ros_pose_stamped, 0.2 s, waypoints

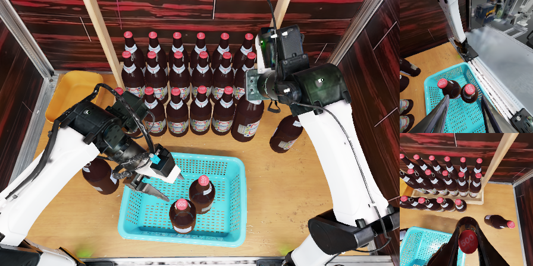R 408 -174 366, 66 7 -75, 10 -99 0, 29. L 171 31 294, -41 -72 -56, -86 50 -2, 55. Camera -7 -12 867, 48 -4 -88, -1 -100 3
right_pose: {position: {x: 0.4083, y: -0.1736, z: 0.3662}, orientation: {x: -0.933, y: -0.048, z: -0.356, w: 0.019}}
right_gripper: {position: 0.0285}
left_pose: {position: {x: 0.1705, y: 0.0305, z: 0.2943}, orientation: {x: 0.435, y: -0.768, z: 0.243, w: 0.402}}
left_gripper: {position: 0.0553}

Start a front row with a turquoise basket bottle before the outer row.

right_pose: {position: {x: 0.4353, y: -0.2212, z: 0.3667}, orientation: {x: -0.910, y: 0.068, z: -0.404, w: -0.056}}
right_gripper: {position: 0.0000}
left_pose: {position: {x: 0.1672, y: 0.0320, z: 0.2720}, orientation: {x: 0.422, y: -0.781, z: 0.217, w: 0.406}}
left_gripper: {position: 0.0562}
